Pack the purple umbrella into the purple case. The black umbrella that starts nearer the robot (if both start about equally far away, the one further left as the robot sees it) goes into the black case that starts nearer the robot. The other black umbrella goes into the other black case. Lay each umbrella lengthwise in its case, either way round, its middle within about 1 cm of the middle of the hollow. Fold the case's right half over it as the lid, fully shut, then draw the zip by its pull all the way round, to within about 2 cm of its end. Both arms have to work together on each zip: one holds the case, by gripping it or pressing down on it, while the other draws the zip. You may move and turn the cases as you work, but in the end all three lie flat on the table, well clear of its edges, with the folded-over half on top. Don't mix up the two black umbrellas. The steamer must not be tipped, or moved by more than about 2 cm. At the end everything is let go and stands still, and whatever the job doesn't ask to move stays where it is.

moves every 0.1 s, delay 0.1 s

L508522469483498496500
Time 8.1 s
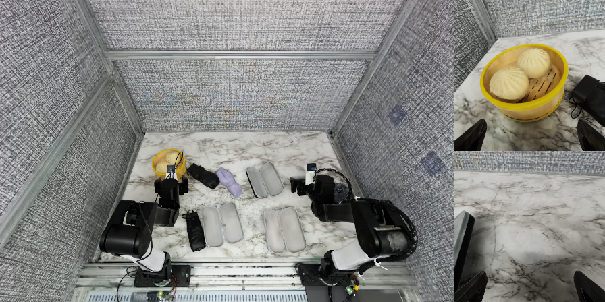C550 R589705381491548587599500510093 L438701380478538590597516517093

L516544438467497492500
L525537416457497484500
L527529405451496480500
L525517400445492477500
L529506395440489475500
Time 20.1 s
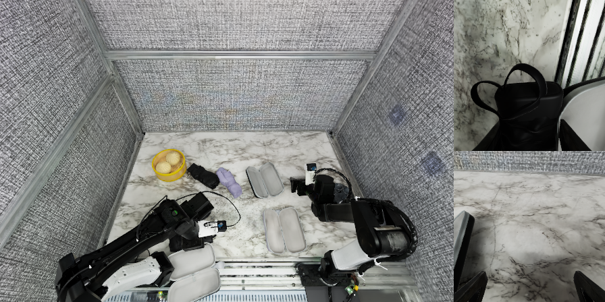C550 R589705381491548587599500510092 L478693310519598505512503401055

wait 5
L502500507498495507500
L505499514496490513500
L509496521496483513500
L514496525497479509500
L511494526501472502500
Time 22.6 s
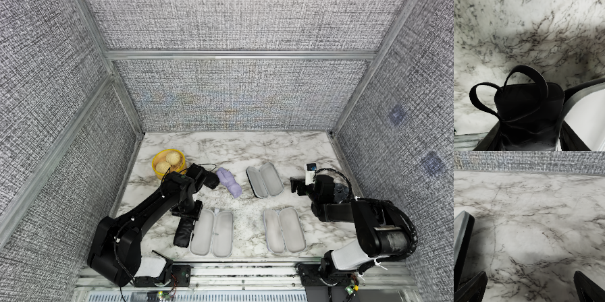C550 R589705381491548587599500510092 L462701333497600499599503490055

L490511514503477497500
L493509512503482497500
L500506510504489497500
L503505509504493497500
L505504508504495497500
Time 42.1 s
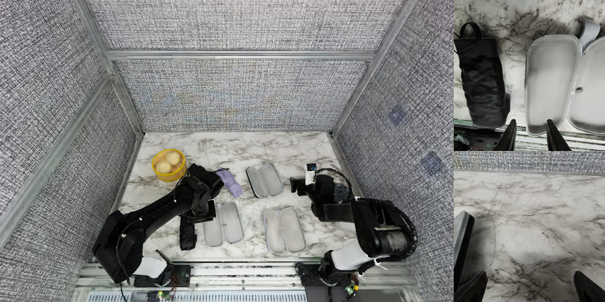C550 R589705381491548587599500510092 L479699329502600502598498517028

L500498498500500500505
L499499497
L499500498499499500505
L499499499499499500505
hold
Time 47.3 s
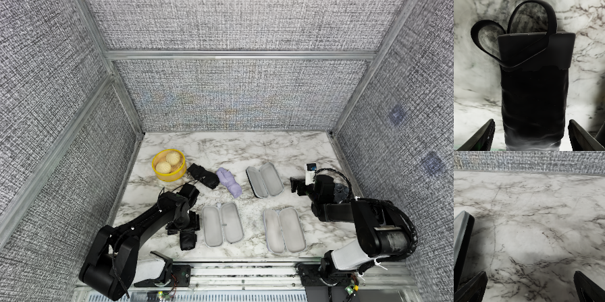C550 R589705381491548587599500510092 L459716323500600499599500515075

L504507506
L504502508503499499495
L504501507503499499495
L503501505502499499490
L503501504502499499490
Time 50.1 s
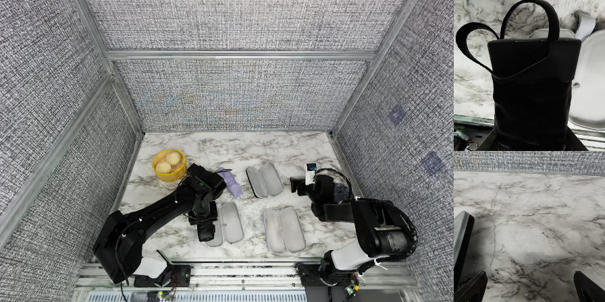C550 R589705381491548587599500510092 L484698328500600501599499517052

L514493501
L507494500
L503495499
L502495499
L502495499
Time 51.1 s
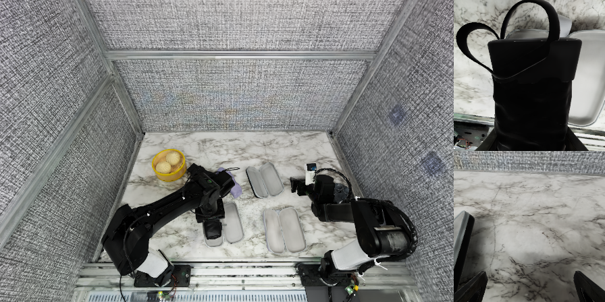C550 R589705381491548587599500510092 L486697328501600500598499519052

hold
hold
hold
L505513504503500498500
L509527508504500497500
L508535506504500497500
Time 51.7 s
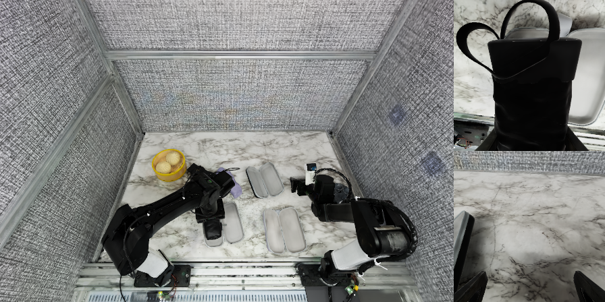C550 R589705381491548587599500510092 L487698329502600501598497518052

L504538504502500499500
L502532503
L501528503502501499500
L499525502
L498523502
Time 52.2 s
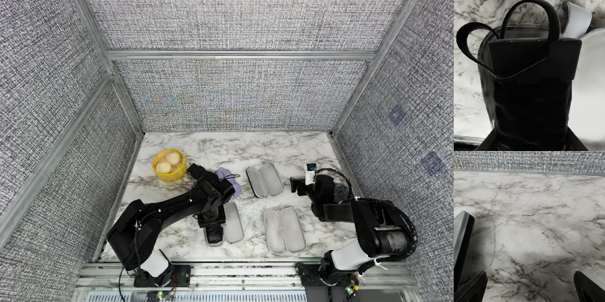C550 R589705381491548587599500510092 L487711328502600501598498518052

L494521500501500500500
L492520498500500501500
L493515498
L494510499
L496507500501500500514
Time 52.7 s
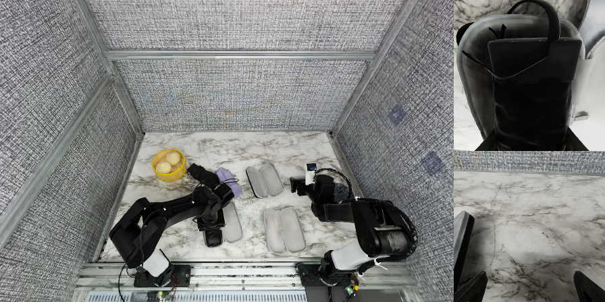C550 R589705381491548587599500510092 L486715327501600500598499518054

L496506500501500500511
L495506500500500501507
L495506500
L495505500
L496504499
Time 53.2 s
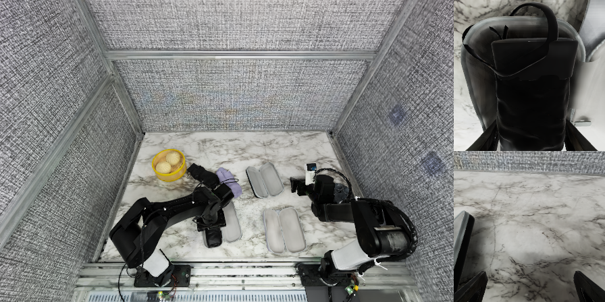C550 R589705381491548587599500510092 L486716328502600501598498519063

L490491493497501504500
L484479486494501506500
L483466485494501507500
L487455488495501506500
L495448498499501502500
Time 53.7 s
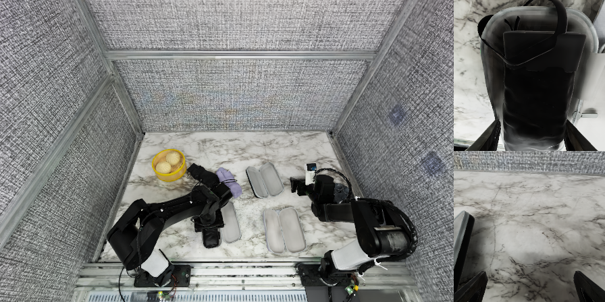C550 R589705381491548587599500510092 L483708325498600497598502518063

L500446503502501500500
L502454505503500499500
L502462505503500498500
L499476501
L497485499
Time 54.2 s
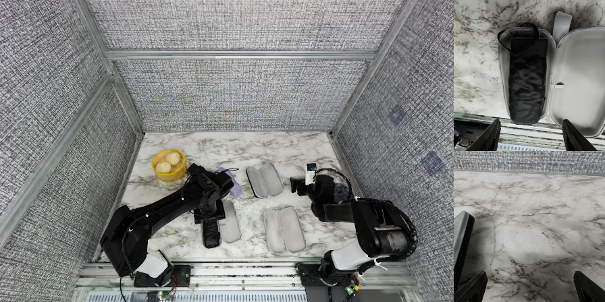C550 R589705381491548587599500510092 L485696328501600500598499519063

L498489499
L499489500
L500491501
L500494501
L500497500
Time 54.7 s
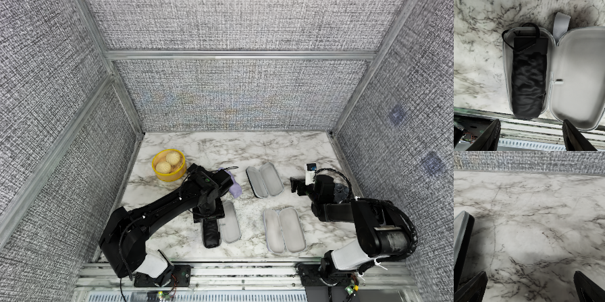C550 R589705381491548587599500510092 L485693328501600500598499518063

hold
hold
hold
hold
R493504483487499505500 L502500497500509487495
R485508466474498509500 L503499492501518473495
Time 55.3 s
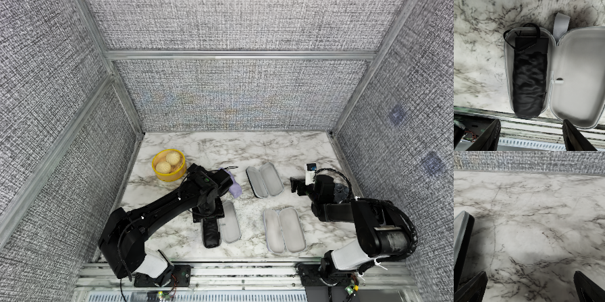C550 R589706379491552585600502510092 L484693328506600501599494515060

R464498456470493514482 L488500484503520463490
R443490451470488519482 L478500477504521458490
R432497443466486520475 L467503494511509461490
R434505437462487519485 L462505513516498465490
R434503437460488516477 L473519523515492474490
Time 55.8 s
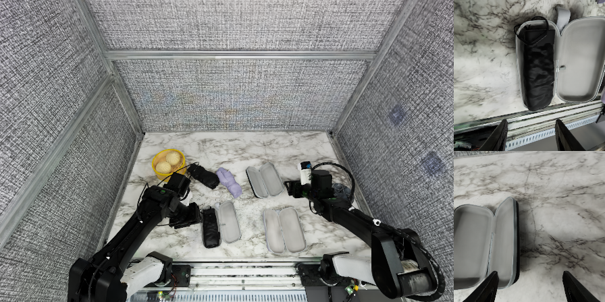C550 R567698365467570563594526521057 L464695326544589512588455518043

R431497439460488515484 L487531526513492481490
R433494439460490511476 L513541513508501486490
R439497438458493508484 L526544505504505489490
R440500436455493502477 L529536504503505492490
R439497434455492499485 L527527506503503493490
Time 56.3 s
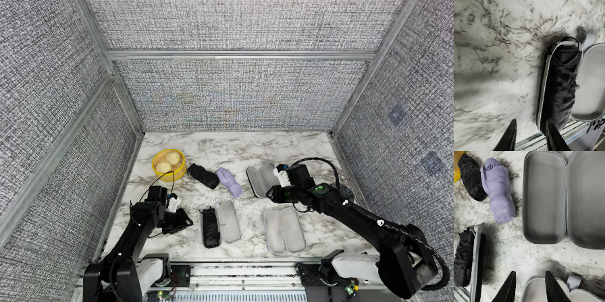C550 R542694348451583528587545521024 L465710325552584513583446518026

R427490455467490501481 L522519505502501494490
R418486473478489504488 L519517499499502494490
R445512483485493503490 L515512497499501495491
R473539485489497501500 L511507498499500495493
R500557483489500497500 L508503500500500495494
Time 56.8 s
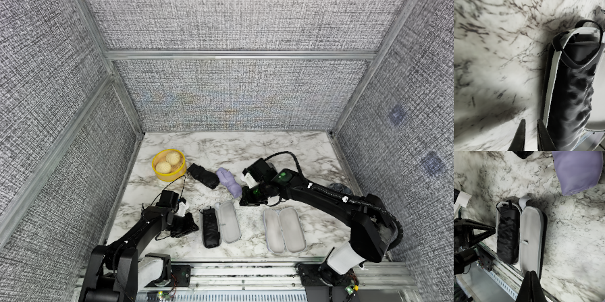C550 R515697338448585498583552520000 L470716325553584511582445516006

R507561486491500496500 L507502500500500496495
R506549489492502496500 L507502499500500496500
R505539489492503496500 L507502498500500496500
R496520488493502496500 L506502498499500496500
R488507487494501496500 L504501498499500497500
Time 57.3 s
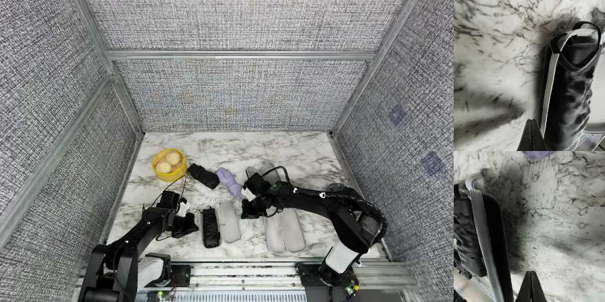C550 R517713334453588491587547513000 L471717325555582512581443516000

R476490488497499499500 L503500500
R467475493500497502500
R477480497
R489491497
R501504494497500497500
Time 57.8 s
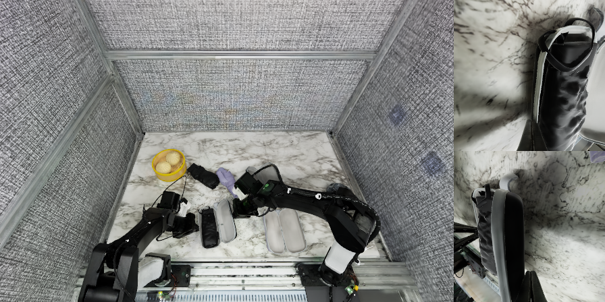C550 R508706334450586493584551517000 L472717325557582512580442516000

R504507493496500496500
R504506494497500496500
R503506493497500496500
R502505494497500497500
R501502496
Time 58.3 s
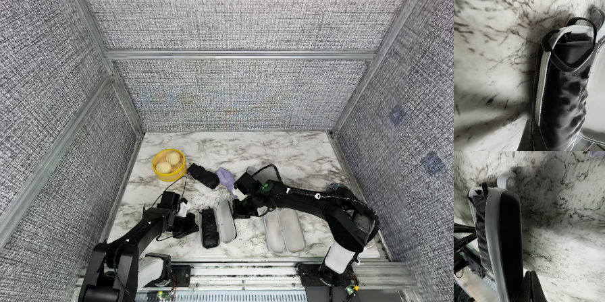C550 R508708332452587491586549515000 L472717325557582512580442516000

hold
hold
R499499501
hold
hold
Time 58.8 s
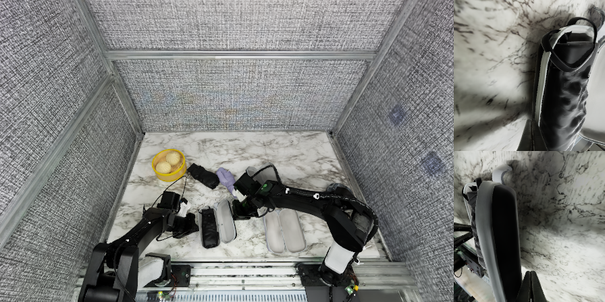C550 R508708332453588490586548514000 L472717325557582512580442516000

R492492498499502499500
R484484496498503498500
R471480495499503499500 L498502482494505501500
R465481494501502500500 L498503465489510501500
R477499491500503492500 L489488461491513500500
R491514489499503483500 L481471465494514499500
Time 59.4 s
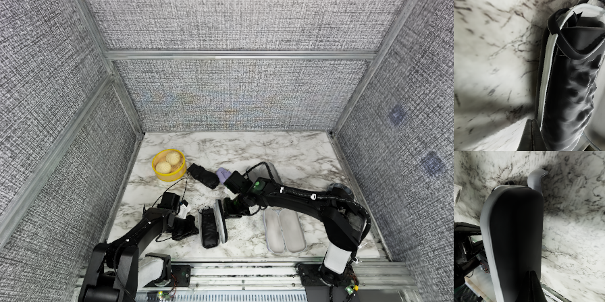C550 R497701330452587491586548514000 L471718319556583502582444515000

R483519492501502481500 L468452482501509498500
R470517496504500482500 L461440496506506497500
R473517498505499486500 L456445500506501497500
R486520498504500487500 L457453499504499498500
R500523498502501488500 L469467495501500498500
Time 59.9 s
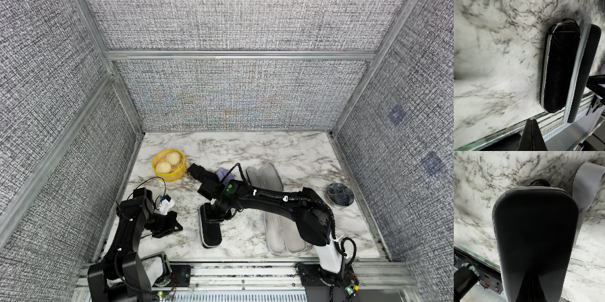C550 R484706327467594493592534518000 L453699322556582512581443516000

R501523500502501490500 L479476495500501499500
R501516501502501493500 L491486494500503500500
R502509499501501495500 L497491494499503500500
R510509497500500493500 L499494495
R516510495498500491500 L499494496
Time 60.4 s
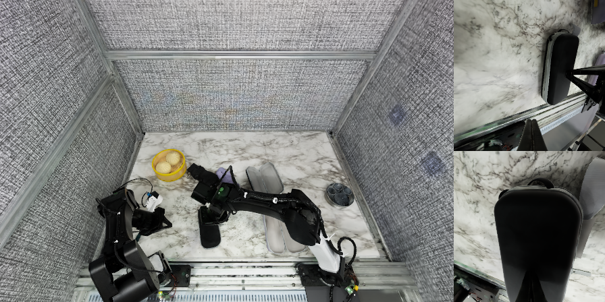C550 R483710328474596494595527517000 L448695321557582512580442516000

R521502496499501489514 L498495498
R524494496500501486507 L498495498
R524488497501501483517 L498496499
R523485497502501481511 L499497499
R517485497503500482529
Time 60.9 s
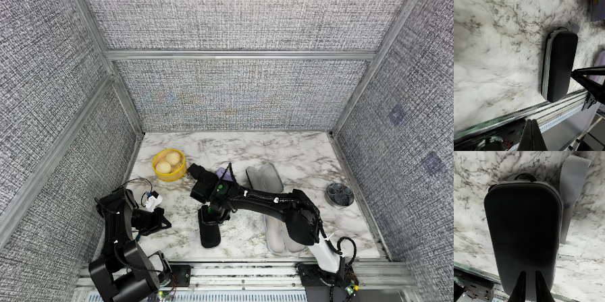C550 R486704328485599495597516517023 L448693321556582511580442515000

R514486497503500482520
R509488499503500485523
R506490501504500488513
R507495500503500490511
R508499500502500492505
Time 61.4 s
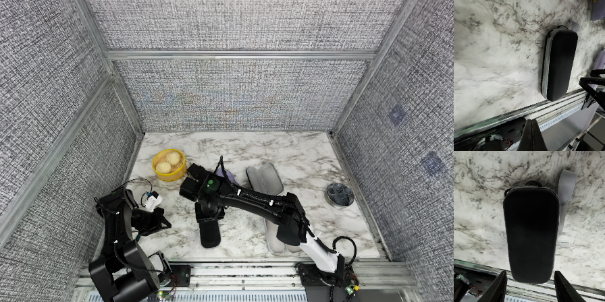C550 R483698328492600500598507518053 L448693321556582511580442515000

R509503499501500493500
R510504500500501494500
R508505500500501495500
R507505500501500496500
R506505500501500496500
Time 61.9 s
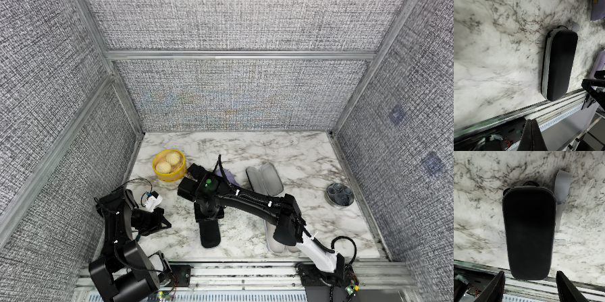C550 R484697328495600500598505518054 L448693321556582511580442515000

R506505500501500496500
R506504500500500496500
R505504499500500497500
R503503499
hold
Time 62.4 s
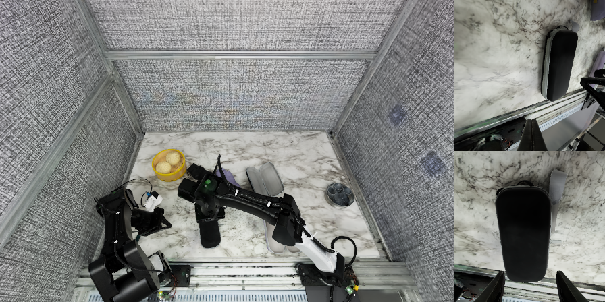C550 R486698328498600501598502518054 L448693321556582511580442515000

hold
hold
hold
hold
hold
hold
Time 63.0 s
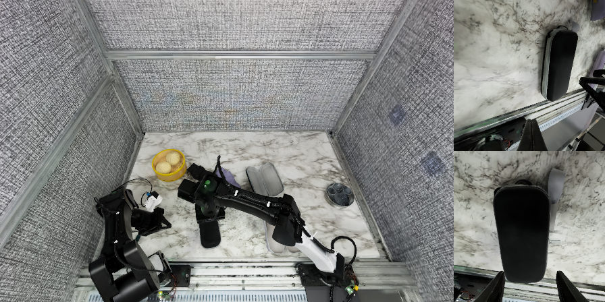C550 R486699328499600500598501518054 L448693321556582511580442515000

R499498500
R499497520505492505506
R498496539509483509506
R509494560511480511512
R518483578513480514509
R526477586515482515514
R526476585515482514510
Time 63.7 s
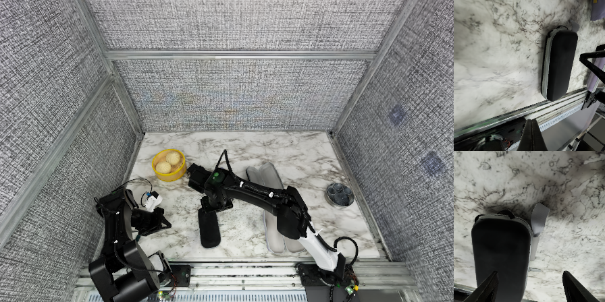C550 R497703350493600506594504534074 L448693321556582511580442515000

R525479578514483512514
R526484574513485511509
R522486560511488509510
R517486548509491508505
R507483533507493508500
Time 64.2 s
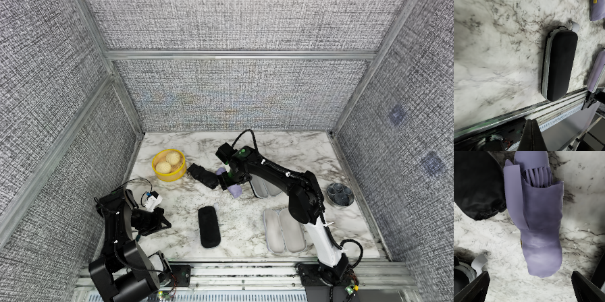C550 R511703374488598514591505541090 L448693321556582511580443515000

R499483522506494508500
R492484512505495507500
R490484509504496507500
R491485508504497507500
R491485508504497507500
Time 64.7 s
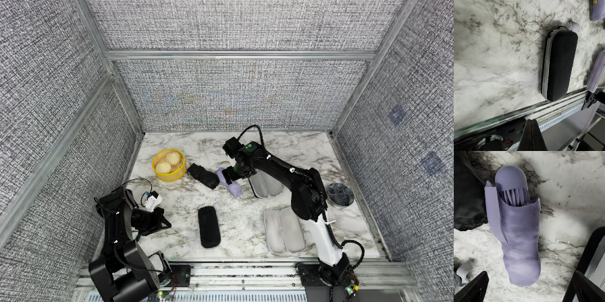C550 R512703377486598516589505544090 L448693321556582511580443515000

R491485507504497506500
R492485506503498506500
R493486506503498505500
R494486505503499505500
R496488504503499504500
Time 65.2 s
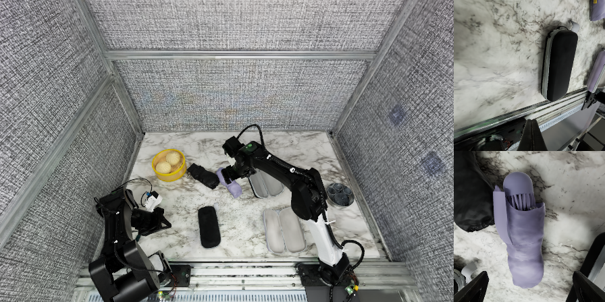C550 R510701378482597517588508547090 L448693321556582511580443515000

R498492502
R500495501
hold
R502504499
R502504499
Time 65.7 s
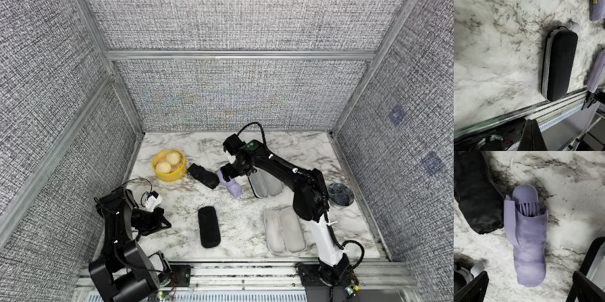C550 R509698379479596519587509548090 L448693321556582511580443515000

R502504499
R502504499
R502504499
R502504499
R502503499
R501502500
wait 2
